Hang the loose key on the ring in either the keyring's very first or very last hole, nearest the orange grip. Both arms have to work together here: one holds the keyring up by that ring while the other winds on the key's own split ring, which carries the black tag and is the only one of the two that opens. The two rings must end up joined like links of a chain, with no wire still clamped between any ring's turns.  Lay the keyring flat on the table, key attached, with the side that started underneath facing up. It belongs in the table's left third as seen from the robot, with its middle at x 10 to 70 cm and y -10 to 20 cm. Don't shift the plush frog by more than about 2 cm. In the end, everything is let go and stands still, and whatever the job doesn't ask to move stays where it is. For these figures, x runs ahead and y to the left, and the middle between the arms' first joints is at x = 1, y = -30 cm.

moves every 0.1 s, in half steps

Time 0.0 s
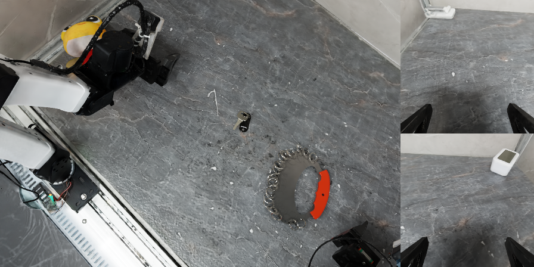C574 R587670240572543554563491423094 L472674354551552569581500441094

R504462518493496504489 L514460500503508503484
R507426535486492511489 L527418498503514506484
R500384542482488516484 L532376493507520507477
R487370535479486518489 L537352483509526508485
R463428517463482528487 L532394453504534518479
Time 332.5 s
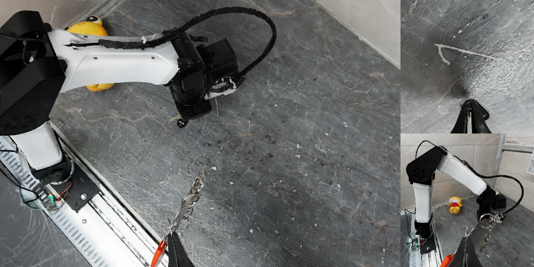C574 R487598248470518594595500530001 L490682316503600500534499406008

L482500496499500510500
L484500499499500510500
L484500499500498508500
L487500499499498507500
L492500500
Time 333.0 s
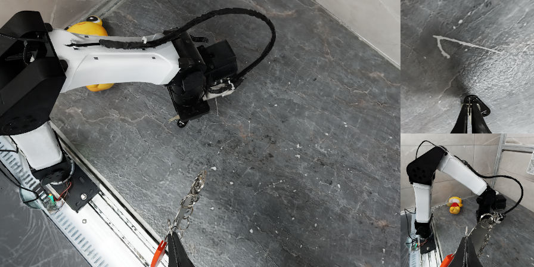C574 R487598248470518594595500530001 L488682316500600499534500406008

L496500499
hold
hold
hold
L501500501500500503500
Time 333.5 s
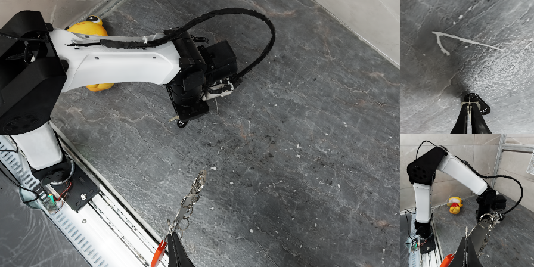C574 R487598248470518594595500530001 L488682316499600499535500406008

L501500501499500504500
L501500501497500509500
L499498499497502509500
L497498497497502509500
L494498497
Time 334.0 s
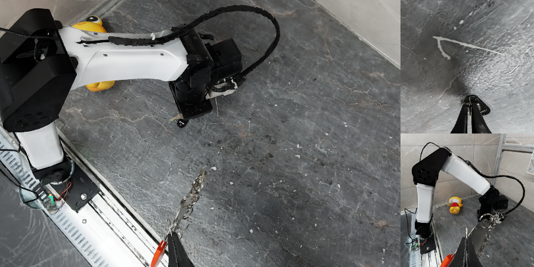C574 R487598248470518594595500530001 L489682316496600498535499406008

L496500496
L496500496
hold
hold
hold
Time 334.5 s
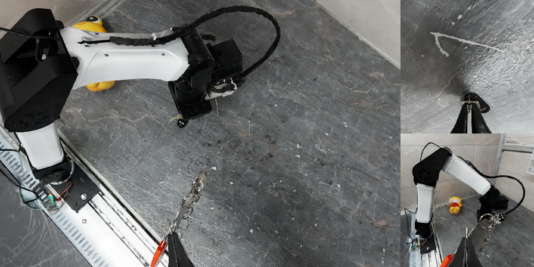C574 R487598248470518594595500530001 L488682316494600497535499406008

hold
hold
L500500500500500500492
L500500500500500500492
hold
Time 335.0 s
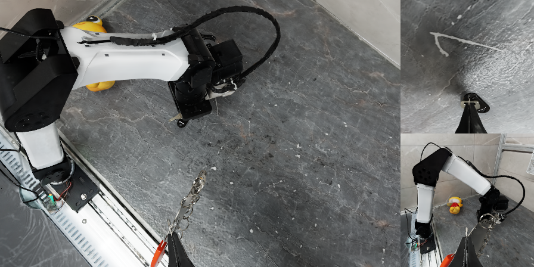C574 R487598248470518594595500530001 L488682316494600497535499406002

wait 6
L499488499
L497476500
L489460497504500490499
L482446493507500479499
L467424487513500465499
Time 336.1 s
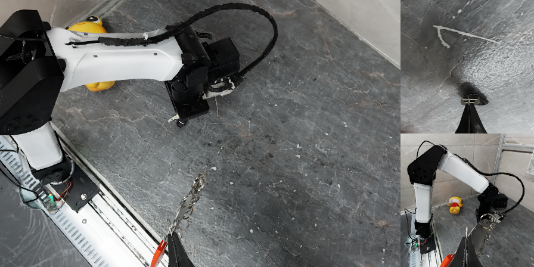C574 R487598248470518594595500530001 L487679315495600498535500406002

L462408487518500453499
L479432496515500462499
L497462503508500474499
L507494507503498489499
L503508506
